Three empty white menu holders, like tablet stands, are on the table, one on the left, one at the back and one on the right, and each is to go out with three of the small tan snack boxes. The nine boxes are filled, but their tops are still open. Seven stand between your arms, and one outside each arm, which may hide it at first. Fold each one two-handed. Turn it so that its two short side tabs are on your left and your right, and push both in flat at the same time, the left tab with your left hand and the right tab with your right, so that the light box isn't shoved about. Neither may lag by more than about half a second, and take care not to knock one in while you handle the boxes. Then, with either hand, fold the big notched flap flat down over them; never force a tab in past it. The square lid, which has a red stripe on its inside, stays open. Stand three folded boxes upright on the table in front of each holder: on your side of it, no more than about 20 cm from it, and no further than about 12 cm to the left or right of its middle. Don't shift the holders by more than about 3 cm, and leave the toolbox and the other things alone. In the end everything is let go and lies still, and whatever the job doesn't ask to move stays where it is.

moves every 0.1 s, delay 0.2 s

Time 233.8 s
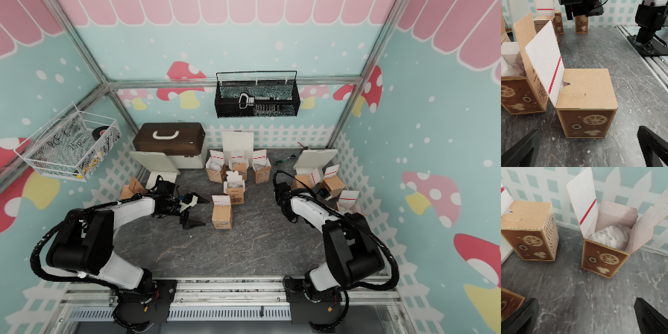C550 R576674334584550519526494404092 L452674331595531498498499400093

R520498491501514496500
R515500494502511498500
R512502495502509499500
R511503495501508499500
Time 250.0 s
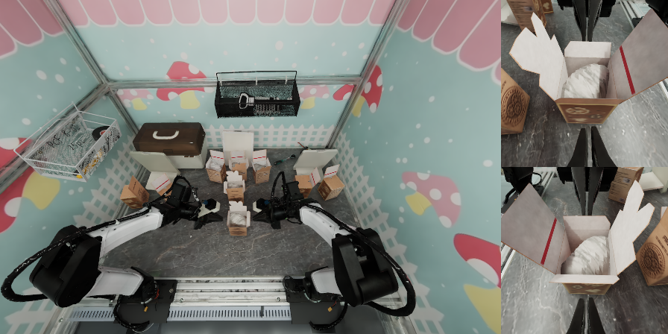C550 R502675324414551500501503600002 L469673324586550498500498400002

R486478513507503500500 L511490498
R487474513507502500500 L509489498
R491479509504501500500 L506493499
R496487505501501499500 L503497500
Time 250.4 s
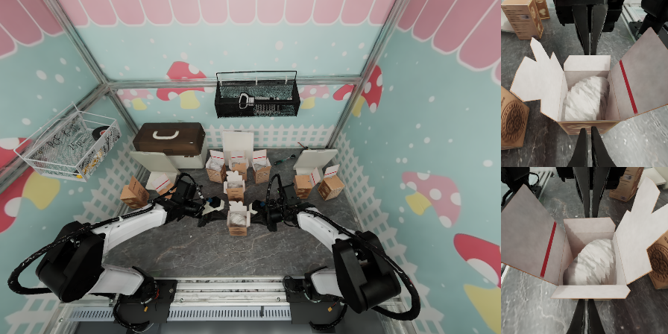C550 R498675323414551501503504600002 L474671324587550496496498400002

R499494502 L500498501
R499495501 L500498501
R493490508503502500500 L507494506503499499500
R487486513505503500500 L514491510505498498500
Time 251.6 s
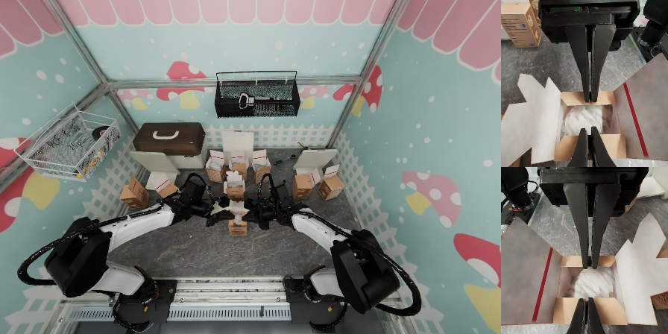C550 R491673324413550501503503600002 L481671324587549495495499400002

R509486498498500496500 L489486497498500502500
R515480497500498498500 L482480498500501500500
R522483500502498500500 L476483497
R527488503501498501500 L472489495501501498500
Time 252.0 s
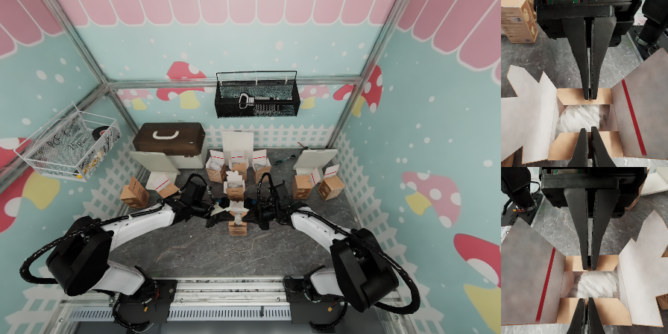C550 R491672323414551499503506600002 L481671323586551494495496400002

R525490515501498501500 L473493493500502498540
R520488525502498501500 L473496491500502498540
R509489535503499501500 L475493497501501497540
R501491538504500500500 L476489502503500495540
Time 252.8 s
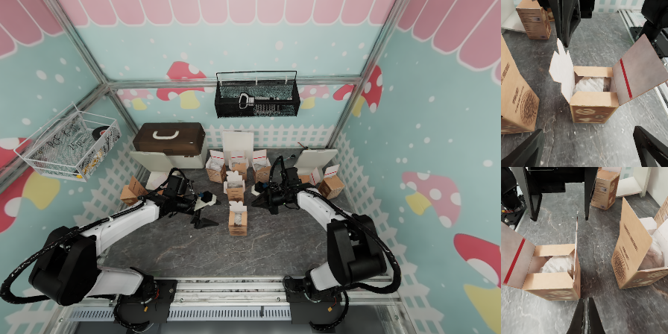C550 R500667338414550503506504600002 L466666328588548498500496400088

R468502488 L495497529504495492500
R477504477501503498500 L495497530504494493500
R489501470502504499500 L495496530504494493500
R492493469506503500500 L496495531505494493500
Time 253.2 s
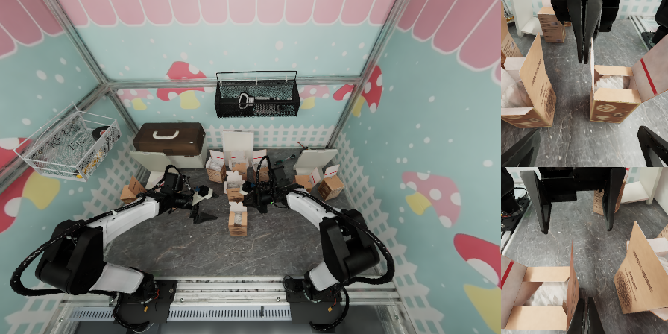C550 R489669336414551500503505600002 L464667336590544505506498400093

R495498476507502501500 L496495531505494492500
R496507484506502501500 L496495532505494493500
R498517494503502500500 L495495532505494493500
R498521499502502499500 L495495532505494493500
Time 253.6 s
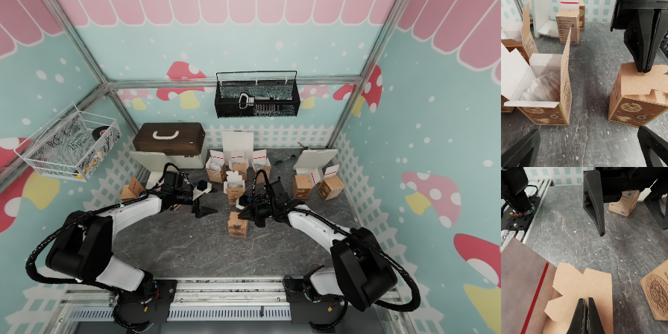C550 R487670324414551500503504600002 L463669344591540511513498401093

R499517500500502498500 L495495532506494493500
R502523495496502495500 L495496532506493494500
R504508497496501494500 L498497528505494495500
R505493499497500495500 L501498525505494496500
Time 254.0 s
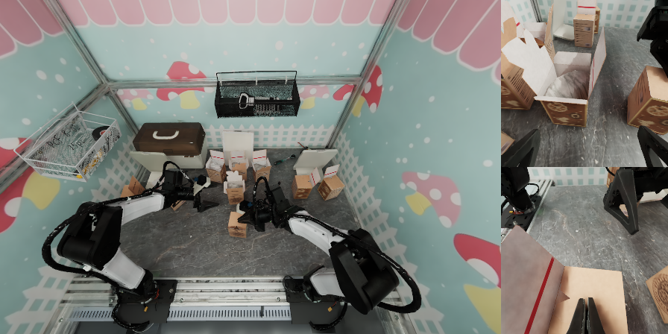C550 R486673322413549501503502600002 L462671352592536517519498402093

R506484501497499495500 L502498521505495497500
R514479505501498499500 L504500517504496498500
R521474509506497504500 L506500514503496498500
R528484506509497510518 L507501511502497499500
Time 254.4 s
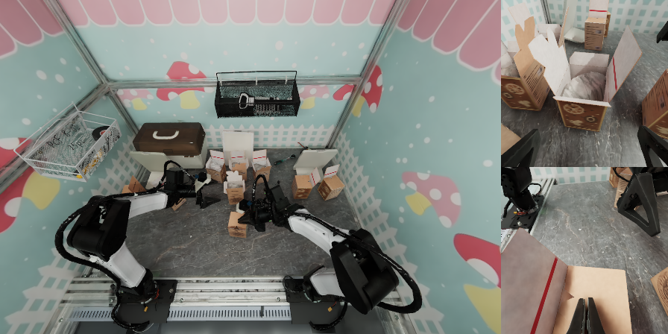C550 R487672322414551499502506600002 L462672358592532521523498403093

R527493501510496514518 L507502508502498499500
R518497496509495513511 L505500507502498499500
R510502496506496511540 L503500506502498500500
R504500500506497509540 L502499505503498500500
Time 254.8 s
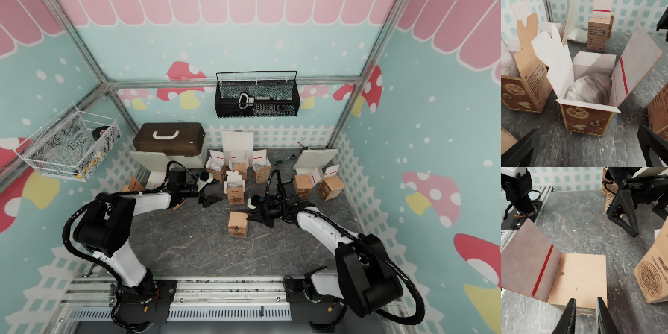C550 R496670324411545502504504600019 L464674359592532522524497403093

R505504502504499507540 L502500504503498500500
R505507503503500505536 L502500504
R504506503502500504526 L502501504
R503505503502500504509 L501502503501499500500
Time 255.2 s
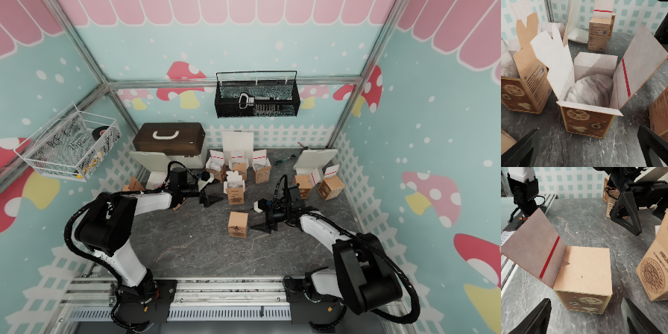C550 R499672323407537502503503600076 L465674360592532523525497403093

R503505503501500504500 L501503503
R503506503501500503500 L501502502
R503505503500501503500 L501501502
R502503502 L501501503
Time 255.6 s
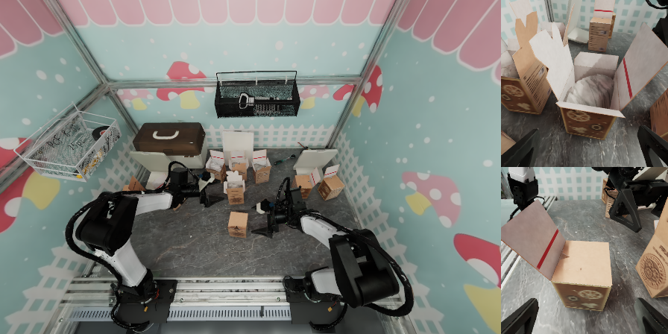C550 R500674323406535502503503600092 L465674360592532523525496403093

R501501502 L501500503
R501499503 L501500503
R501499503 L500500503
R501500502 L500500503
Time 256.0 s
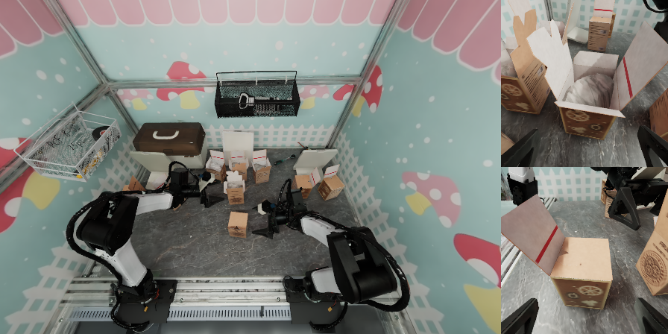C550 R501675323406533503504503600092 L466675360592532522525496403093

hold
hold
hold
hold
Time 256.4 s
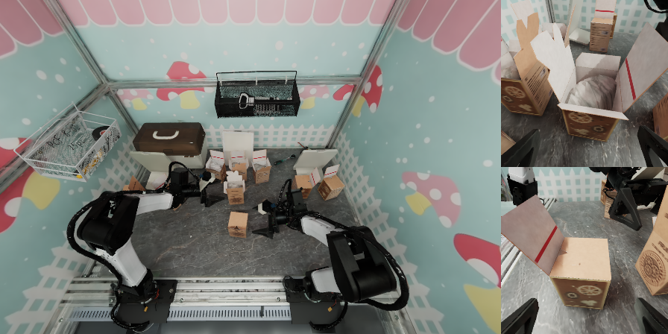C550 R501675324405533503504503600092 L466674361592531524526498403093

L500502499
L500502498
L500502498
L500501498
L500501498
L500501498
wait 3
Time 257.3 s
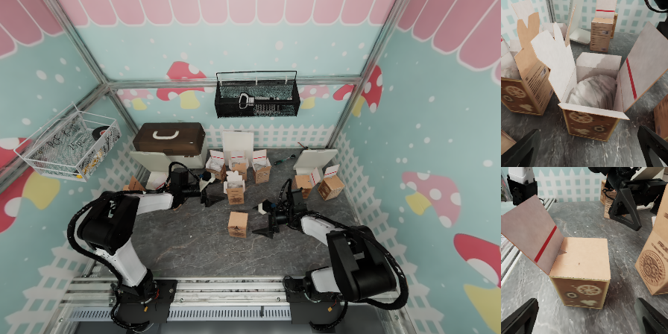C550 R501675324405532503504503600092 L466675361592531524526498403093

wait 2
R503498502502503499500
R507498504504506499500
R502498499504509499500
R496500493502511498500
R492498496503509499500
R491494504506508500500
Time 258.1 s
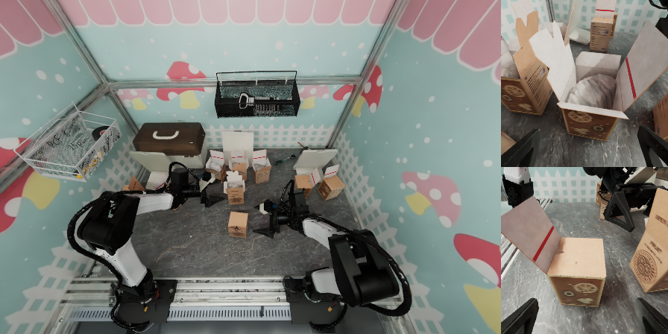C550 R502675324406532508508501600092 L466675361592531524526498403093

R486501512506508500500 L509502505502501499500
R480510512504507500500 L518505510504502499500
R474519509501506500500 L527513510504503499500
R474523507499505500500 L530518511503503499500
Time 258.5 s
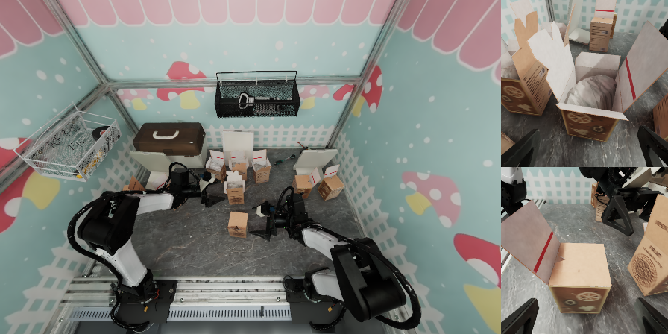C550 R498675323406531513513497599092 L467675360592531523525498403093

R477518505500505500500 L526515511503503499500
R480513505502504500500 L522512511503502499500
R487507504502504500494 L515505511504501499493
R492505503502503500494 L510502509504501499493
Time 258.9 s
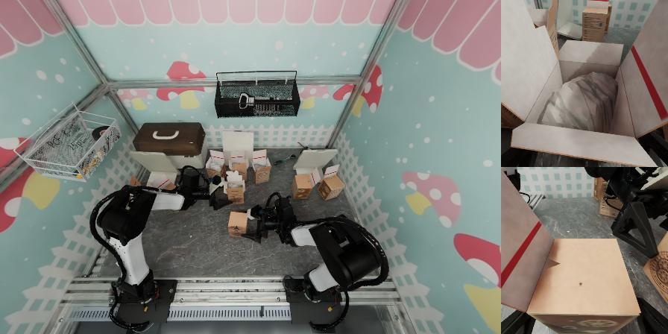C550 R490683323406533511512501599092 L476683360593532518520496402093

R497503502500502500488 L505501507502500499488
R499503500499501500491 L503502505501500500492
R500502499499501500489 L502501504501500500490
R499501499499501500493 L503501503501500500494
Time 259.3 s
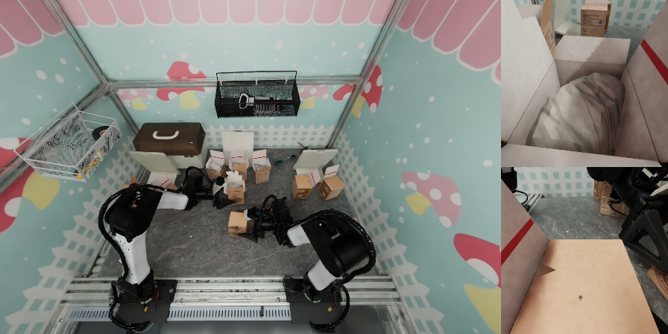C550 R488685323406533511512501599081 L478685361593532517519497402081

R499500499500501500492 L503501503501501500492
R499500499500501500495 L503502503500501500495
R499501499500501500491 L502502503500501500491
R499501499500501500493 L503501503500501500492
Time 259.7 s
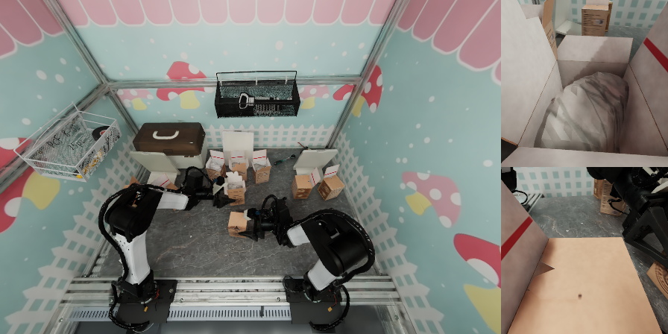C550 R488685323406533511513502599070 L478685361593532518520498402071

R499501500500501500493 L503501503500501500493
R500501500500501500493 L503501503500501500493
R500501500500501500504 L502501502
R501502497498500499500 L501500501
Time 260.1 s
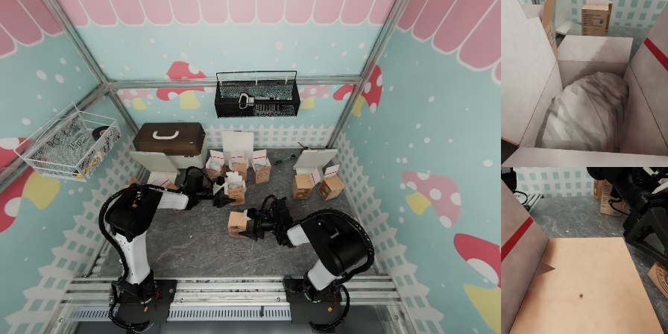C550 R487685323406533511513502599069 L479685361593532518519497402070

R502503496496500498490 L500498501
R501493498497500498490 L500490500499500500490
R500483501498500499504 L500483499
R500478501499500500500 L499478499
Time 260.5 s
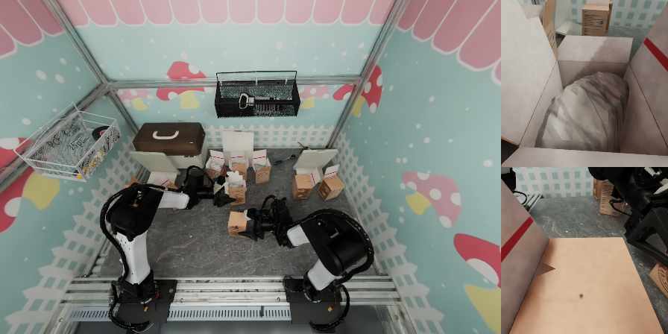C550 R487685323406533512513502599069 L479685362593532517519497402070

R499474502502500501500 L499473499502500499490
R499479502503500501500 L500474499503500499490
R499485502 L500475501504500498490
R498489503 L501475502506500498490
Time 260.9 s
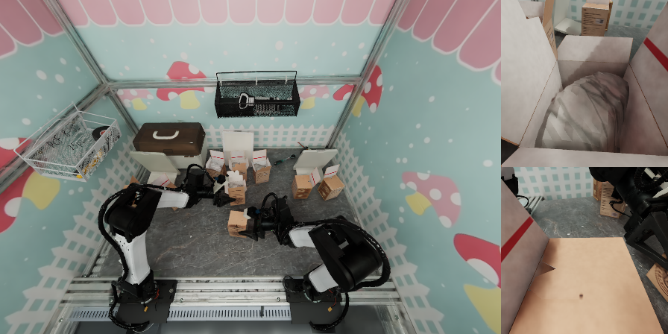C550 R488681322407534512514504599069 L479684361593534516519494402070

R498490504 L501475503506500498490
R497489504503499502500 L501475503506500498490
R497489504503499502500 L501475503506500497490
R498492503503499502500 L501477504506500497490
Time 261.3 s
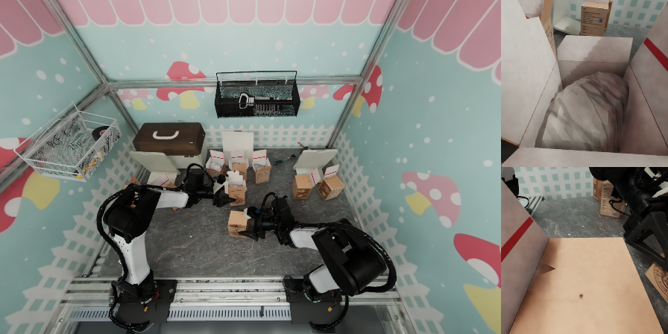C550 R488681322407535512514505599069 L479684361593535515519492402070

R499495501 L501484504505500498490
R500497500 L501491503504500499490
R500498500 L500497502
R500498500
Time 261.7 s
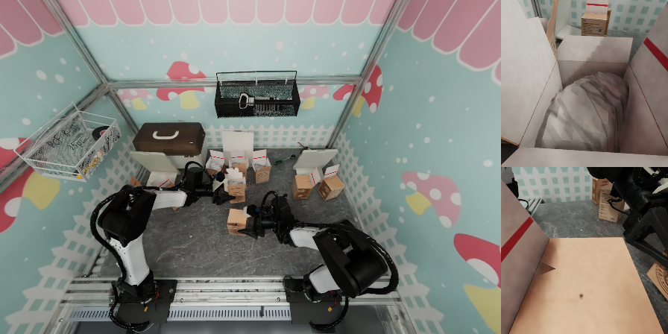C550 R487679323407534512514503599069 L479679361593533517519496402070

hold
hold
hold
hold
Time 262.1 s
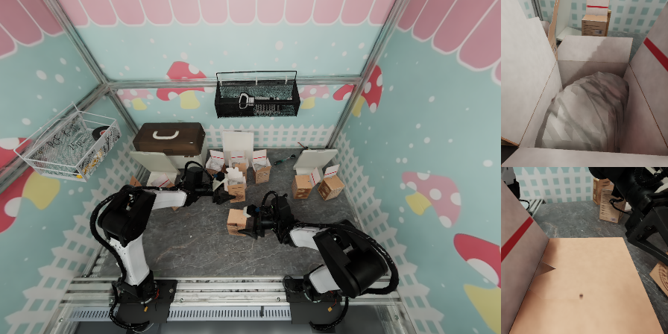C550 R487678323406533512513503599069 L479678362593532517519497402070

hold
hold
hold
hold
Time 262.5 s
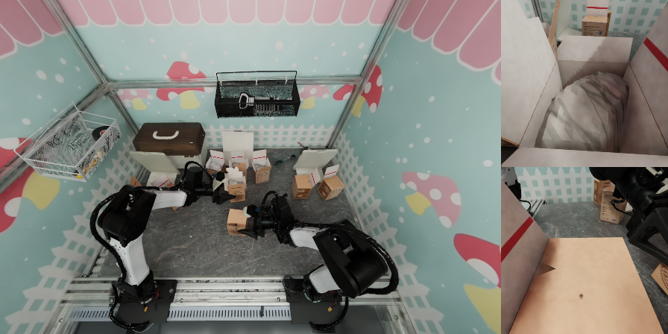C550 R487678323406533511513503599069 L479678362593532517519498402070

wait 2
R509503502499506499500 L500501499
R518505504499512499500 L500500499
R529507503497516498500 L498504487498503500490
R537510504494518497500 L496507475496506500490
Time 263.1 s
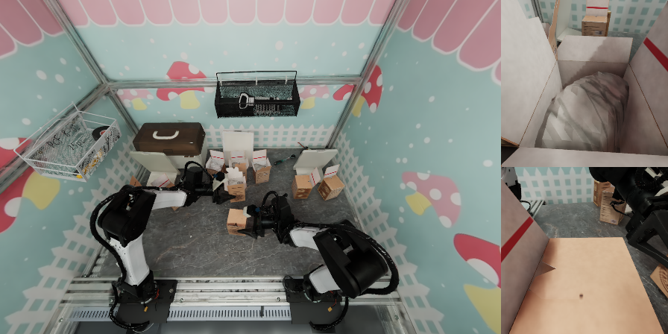C550 R488678323406532513514502599069 L479678362593532517519498402070

R540509506494519497500 L494506464496507500490
R542511505493518498500 L494503459497508500490
R542514501492517498500 L495501457497509500490
R541515500491515499500 L496500457498509499490
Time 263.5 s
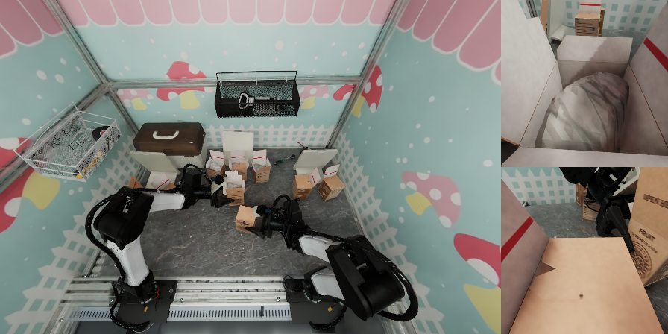C550 R498676325409531528529499596069 L478679356593533515517497401070

R539513498492514499500 L498503463499508499490
R539512498492514500500 L499506468500507498490
R538513496493513500500 L500512479500506498490
R538514496493513500500 L501516486499505499490
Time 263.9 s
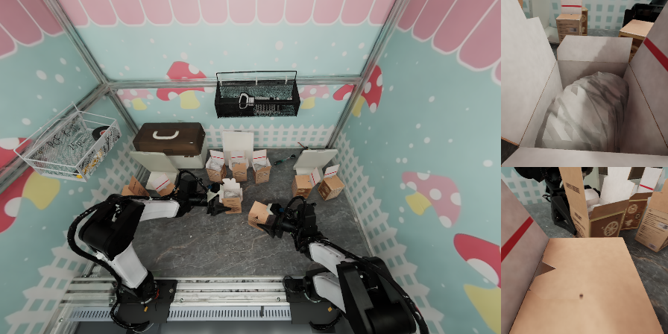C550 R511676328416532544546500589069 L475678346594532510511498401070

R537515495492513500500 L502518490498504499490
R536514495493513501500 L501523491497503499490
R536511496494512501500 L501528490495503500490
R537510498494512502500 L501529489493503501490
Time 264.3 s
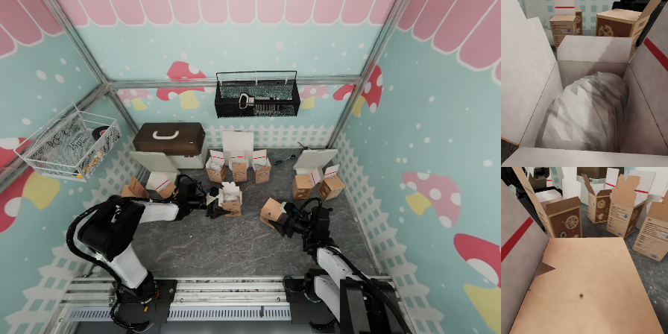C550 R525675331424531558561500580069 L475679344595531509509502400070

R537507502495513501500 L501523490494503500490
R536503506497513501500 L501520490495503500490
R537499509499513501500 L501519489494503500524
R539498511500513500500 L500520489493503501524
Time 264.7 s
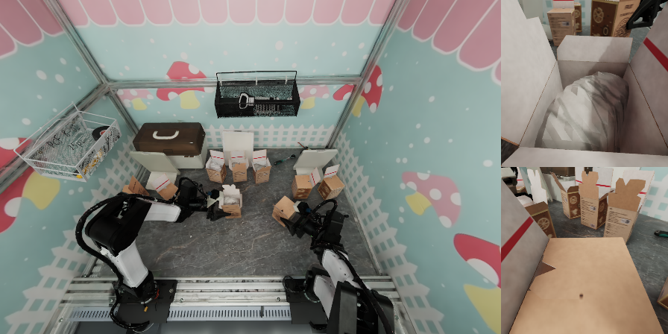C550 R539676333435532569573501568069 L475683343595531509509501400070

R541500512500514500500 L497518486490504502517
R541499513501514500500 L494519483487504503500
R541500514501515500500 L483513481486503503500
R543500515500516500500 L474506481486503503500
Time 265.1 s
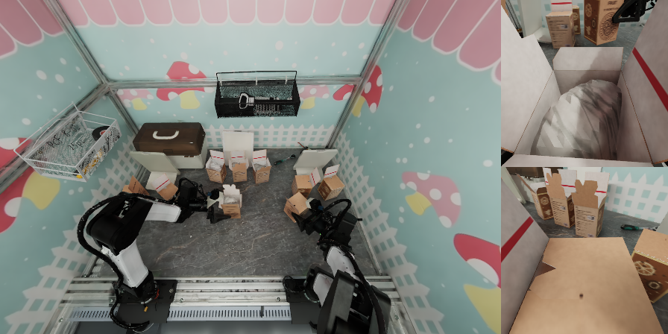C550 R552675337448531579583499555069 L475683343595530508507502400093

R544500516500517500500 L466494485489501502500
R547500518499518500500 L463489488491501502500
R548502519499519500500 L471493490491502505500
R549502519499520501500 L479497493491503508500
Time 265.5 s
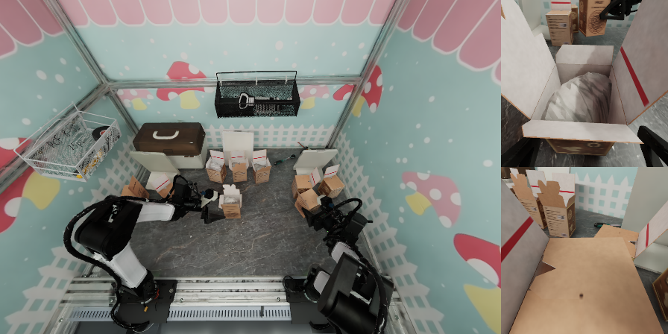C550 R565674341460530587591497542069 L468680342595531507507500400093

R544506517499519501500 L488500493491504510460
R539508514500517502500 L491503491490504510460
R524516506498512503500 L493507490489504511460
R513521499497509503500 L494510490489503510460
